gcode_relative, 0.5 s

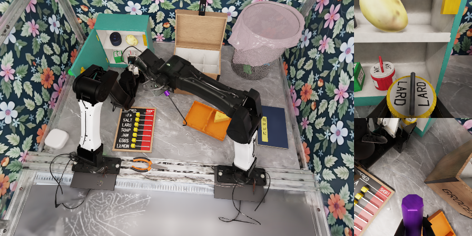R 290 50 216, 51 17 -84, 60 -77 21, 18. L 499 194 79, 99 -5 -10, -5 -100 0, 46. Camera -197 -49 878, 46 3 -89, 7 -100 0

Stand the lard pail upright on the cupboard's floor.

T1 G91 G1 X-21.4 Y-11.8 Z-50.5 A-5.3 B12.1 C4.2 S0.4
T2 G91 G1 X0.2 Y-0.1 Z0.3 A0.0 B0.0 C0.0 S40.7
